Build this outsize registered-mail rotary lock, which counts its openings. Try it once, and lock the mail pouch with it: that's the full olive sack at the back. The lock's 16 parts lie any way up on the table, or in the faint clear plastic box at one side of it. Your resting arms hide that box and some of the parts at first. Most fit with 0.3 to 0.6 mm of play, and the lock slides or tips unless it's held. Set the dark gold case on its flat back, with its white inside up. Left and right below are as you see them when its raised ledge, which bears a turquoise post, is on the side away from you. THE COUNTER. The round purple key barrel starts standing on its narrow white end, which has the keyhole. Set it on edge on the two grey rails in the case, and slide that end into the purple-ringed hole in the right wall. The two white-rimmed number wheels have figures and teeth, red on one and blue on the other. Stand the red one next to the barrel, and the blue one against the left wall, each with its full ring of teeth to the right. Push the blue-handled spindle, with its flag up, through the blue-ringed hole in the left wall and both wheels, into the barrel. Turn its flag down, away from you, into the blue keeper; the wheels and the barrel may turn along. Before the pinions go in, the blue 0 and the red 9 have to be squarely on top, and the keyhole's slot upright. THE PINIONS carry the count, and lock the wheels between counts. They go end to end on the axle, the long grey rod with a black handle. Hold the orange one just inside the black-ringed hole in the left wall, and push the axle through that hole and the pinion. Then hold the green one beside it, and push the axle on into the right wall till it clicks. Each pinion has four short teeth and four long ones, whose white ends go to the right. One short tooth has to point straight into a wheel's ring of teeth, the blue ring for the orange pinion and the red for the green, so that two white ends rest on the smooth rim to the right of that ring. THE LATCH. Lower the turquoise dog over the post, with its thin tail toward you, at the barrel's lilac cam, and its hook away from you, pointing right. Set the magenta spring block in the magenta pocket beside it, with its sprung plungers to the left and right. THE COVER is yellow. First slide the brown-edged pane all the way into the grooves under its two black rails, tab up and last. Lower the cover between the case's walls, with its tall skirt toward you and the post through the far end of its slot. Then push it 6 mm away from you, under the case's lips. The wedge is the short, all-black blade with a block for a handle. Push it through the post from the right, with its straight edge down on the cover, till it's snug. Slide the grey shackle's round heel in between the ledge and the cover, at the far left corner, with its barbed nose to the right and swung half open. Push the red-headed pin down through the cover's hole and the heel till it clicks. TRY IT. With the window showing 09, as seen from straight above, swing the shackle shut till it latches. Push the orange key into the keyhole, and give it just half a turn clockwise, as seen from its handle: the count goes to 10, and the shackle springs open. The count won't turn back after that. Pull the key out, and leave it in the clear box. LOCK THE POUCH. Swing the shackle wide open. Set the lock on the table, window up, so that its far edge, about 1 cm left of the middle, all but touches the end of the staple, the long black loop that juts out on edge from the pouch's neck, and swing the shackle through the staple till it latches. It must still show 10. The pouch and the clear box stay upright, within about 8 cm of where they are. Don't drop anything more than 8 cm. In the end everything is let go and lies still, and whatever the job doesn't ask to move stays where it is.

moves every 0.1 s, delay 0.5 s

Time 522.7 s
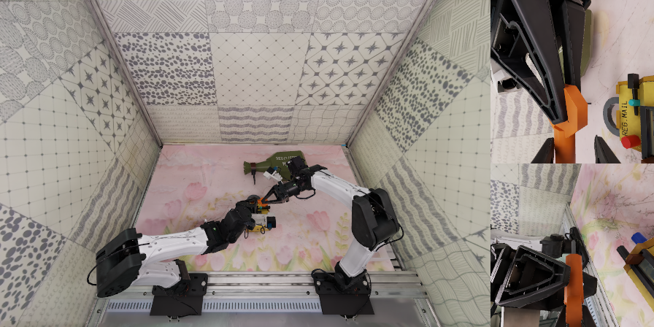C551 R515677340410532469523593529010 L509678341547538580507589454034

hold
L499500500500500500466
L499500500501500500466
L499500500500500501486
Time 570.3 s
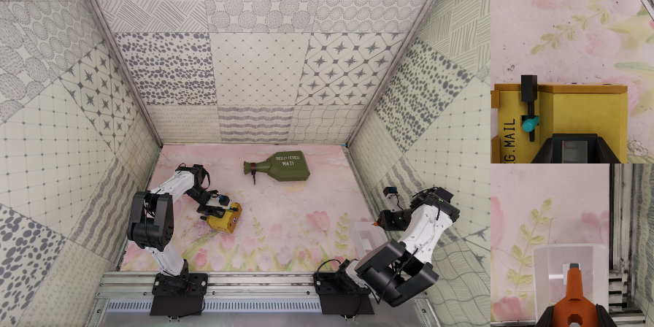C551 R629683321503596529600497498034 L473700339560577478466500406034

R498500498
R498500498
hold
hold
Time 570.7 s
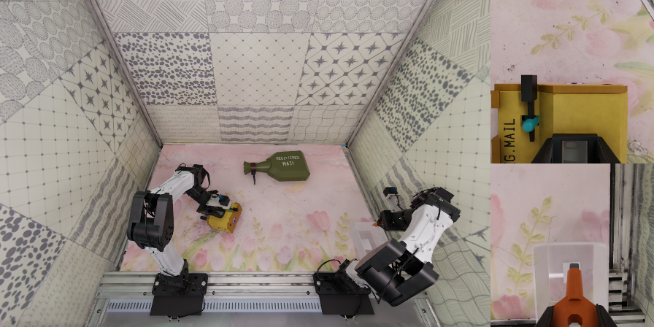C551 R629683321502596528600498498033 L473700339560577478466500406034

hold
hold
hold
R500512501500500499509
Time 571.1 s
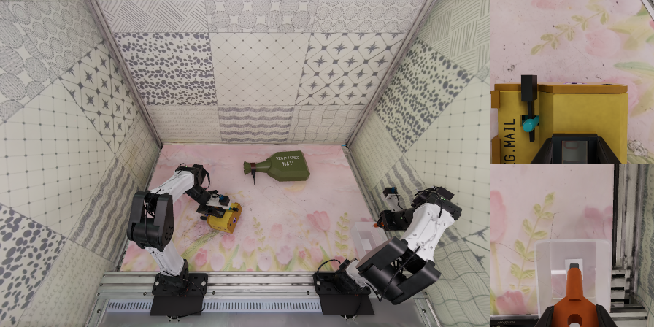C551 R629683320501597525600500498033 L473700339560577478466500406034

R499525502
R499538502
R501542502
R503540505503499497500
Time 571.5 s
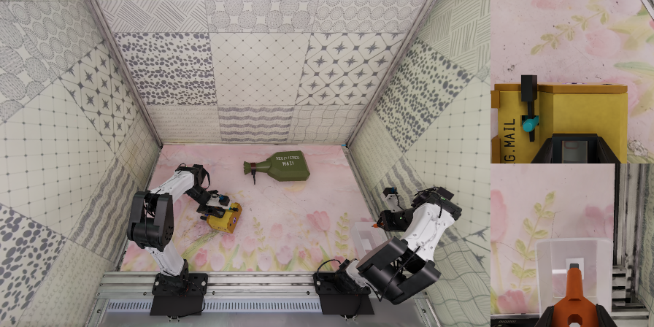C551 R628683320500597525600500498033 L473700339560577478466500406034

R505539507504499496500
R506529508504498496500
R506520508504498496500
R505514507503499497500
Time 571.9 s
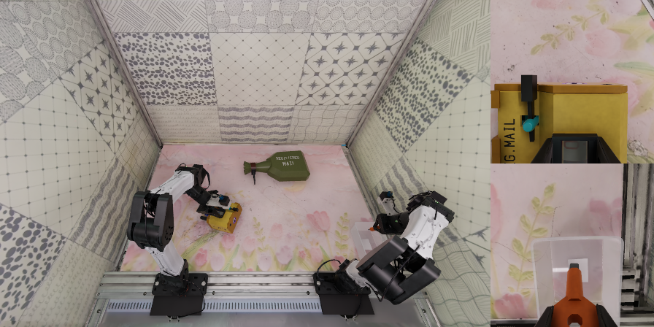C551 R627693319498597522600503497034 L473700339560577478466500406034

R502514505502499498500
R500514498
R499514492
R499513488
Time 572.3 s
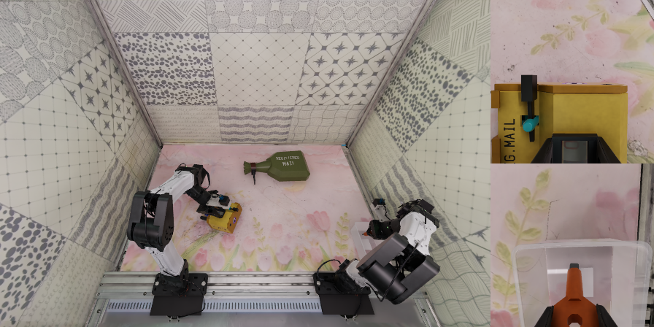C551 R628702319499597524600501497034 L473700339560577478466500406034

R499511487
R498512486
R497515485
R496518483
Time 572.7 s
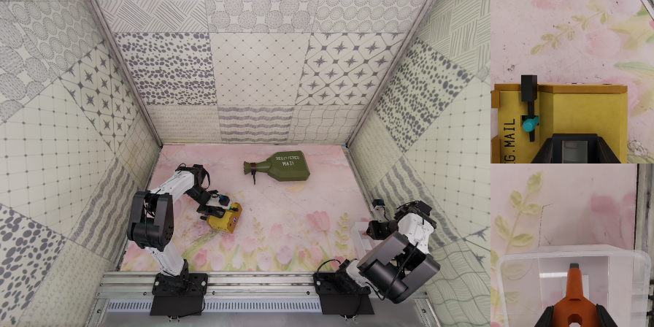C551 R628705319501597524600500496034 L473700339560577478466500406034

R496521481497498500500
R496524480495498500500
R495526480494498501500
R495524484495497501500
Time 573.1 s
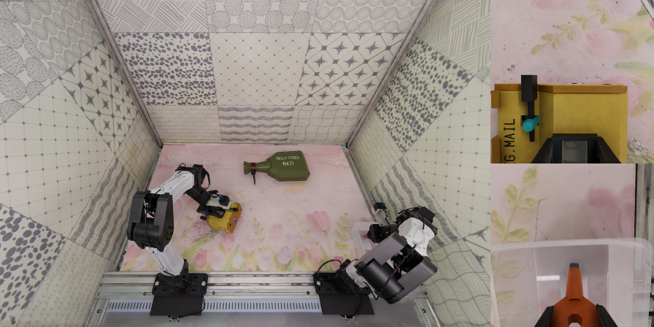C551 R629706317501596529600500496034 L473700339560577478466500406034

R495521488496497501500
R496518491498497500500
R496518492498498500500
R496518492
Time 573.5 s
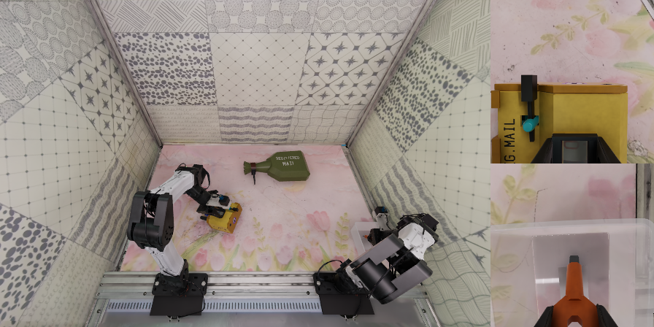C551 R629709313502596529600499495034 L473700339560577478466500406034

R496518492
R496518492
R496515493
R496512495
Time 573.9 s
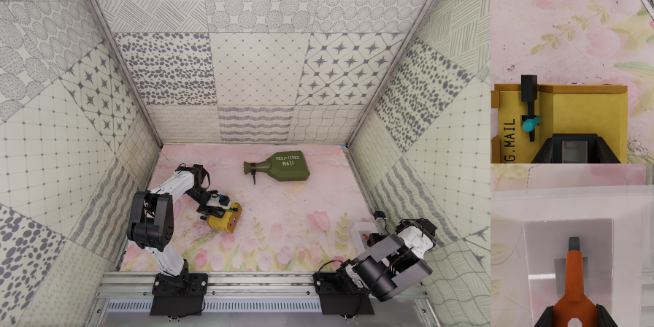C551 R629712311502596527600499496034 L473700339560577478466500406034

R496510496
R495509496
R495508496
R495508496
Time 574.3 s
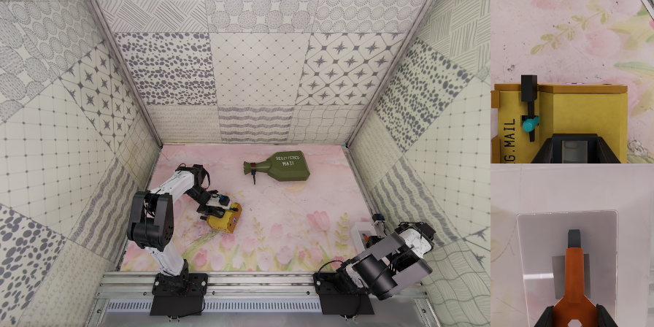C551 R629715310502596527600499496034 L473700339560577478466500406034

R495506497
R495505497
R496503498
R496502498
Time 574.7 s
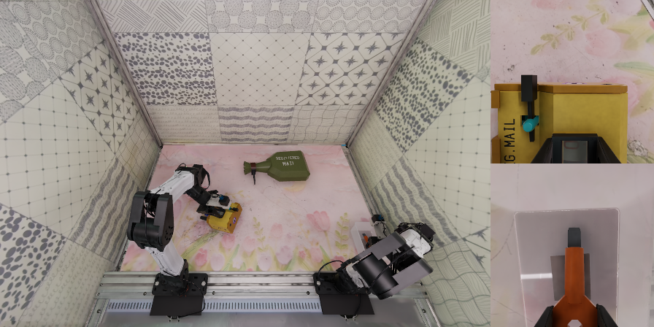C551 R629716309502596527600499496034 L473700339560577478466500406034

R497501499
R497501499
R498500499
R498500499
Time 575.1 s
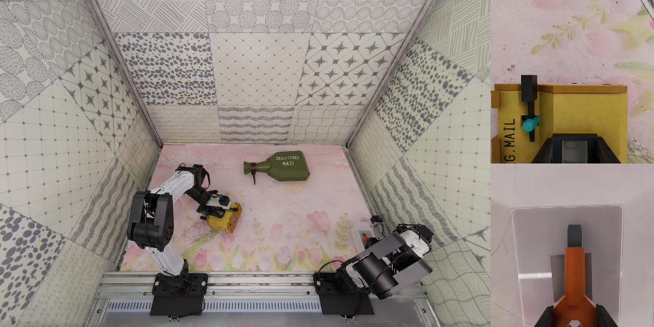C551 R629717309503596527600498497034 L473700339560577478466500406034

hold
hold
hold
hold
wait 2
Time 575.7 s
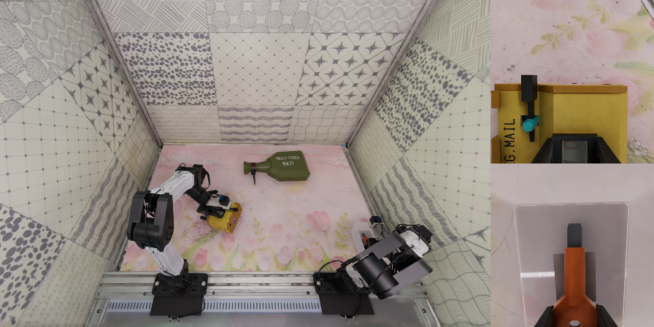C551 R628718309502597526600499498034 L473700339560577478466500406034

hold
R502499501500500499514
R502499501501500499509
R503498502
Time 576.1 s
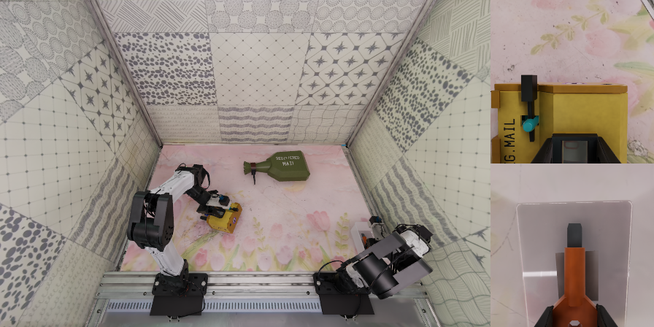C551 R628718308501597526600500498034 L473700339560577478466500406034

R504498503
R504498503
R504498503
R504498503
R504498503
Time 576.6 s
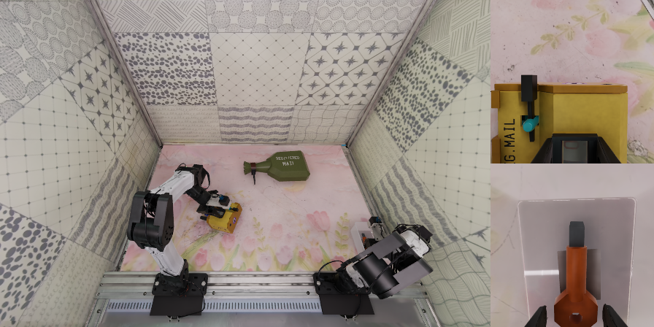C551 R627718308500597525600500498044 L473700339560577478466500406034

R503498503
R503498503
R503498502
R502498502
R502498502
R501499502
R501499501
hold
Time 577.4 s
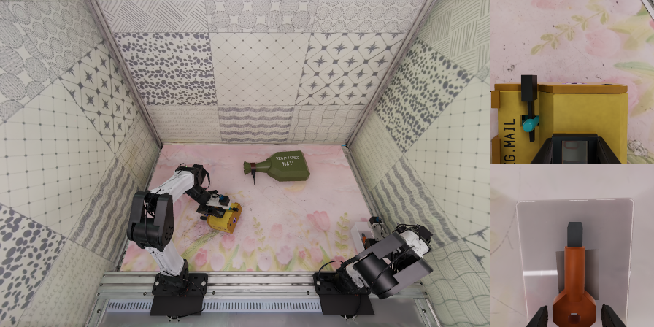C551 R628718308501597525600500497044 L473700339560577478466500406034

hold
hold
R500494500 L500495500
R501489500 L500490500
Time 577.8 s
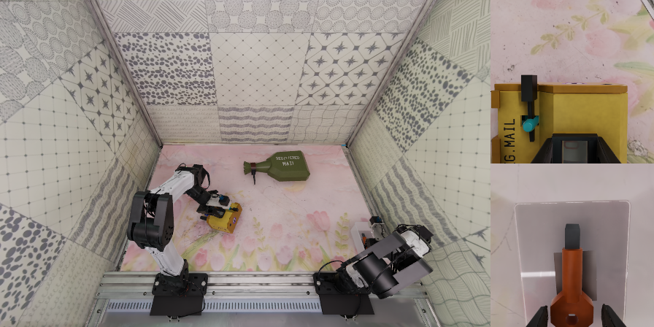C551 R628718309501596526600499497044 L473700339560577478466500406034

R500475500 L500483500
R499463499 L500476500
R496464498 L500473501
R492463496498500503500 L500478501
R487465494497500506500 L499483499
R487468494497500506500 L499487498
R480472505499500506500 L499487498
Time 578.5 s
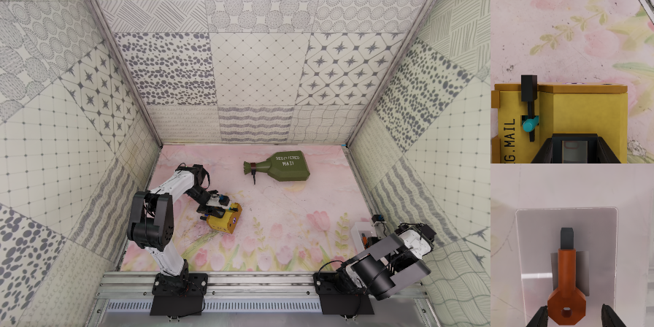C551 R630711310505596528600496498044 L473699338559577477466499406034

R471478514501499508500 L500487499
R473487513500499507500 L500487500
R471493516502500508500 L500488500
R468498519503502508500 L500490501
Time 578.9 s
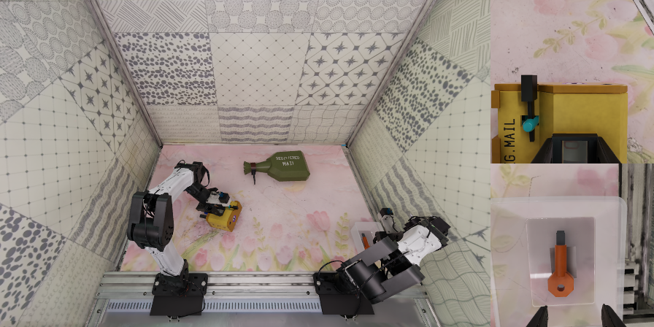C551 R631698310506596529600494498044 L473697339559577477466499406034

R463500524504501509500 L500494500
R460502526504502510500
R462504526503503511500
R464504528503503511500
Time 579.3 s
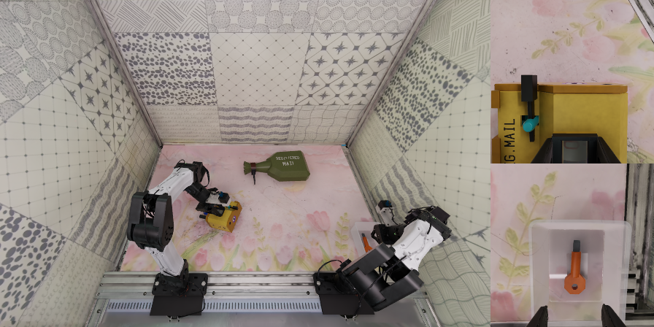C551 R625693314502595531600498501044 L473695339559577477466499406034

R466504529504503511500 L500502501
R467504531504503511500 L500502501
R468504531503503511500 L500502501
R468504532502503511500 L501502501
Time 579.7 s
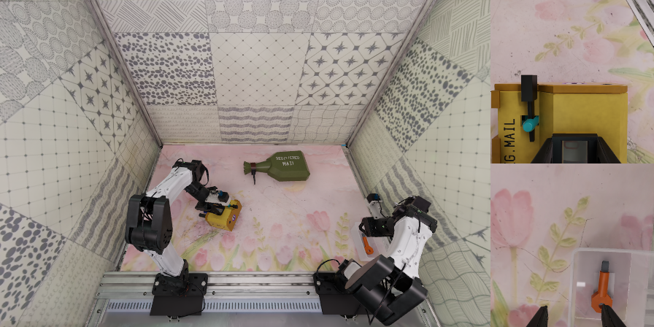C551 R613692323493594535600505506044 L473693338560577478466500406034

R467504533502503512500 L501501501
R468503534502502511500 L500501501
R468502535501502512500 L500502502
R468500536501501512500 L500501501
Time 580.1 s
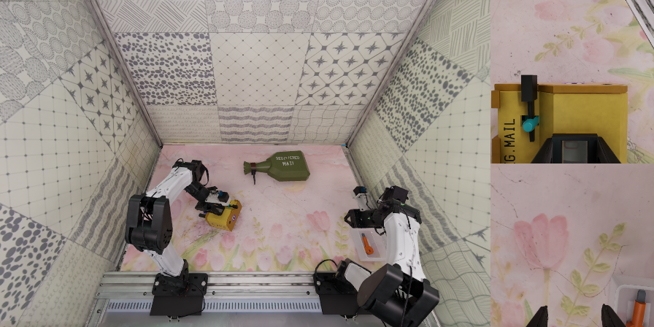C551 R602692332483591538599514509044 L473693338560577478466500406034

R468497538502501511500
R467494539502500511500
R466494540502499511500
R467495539501499512500
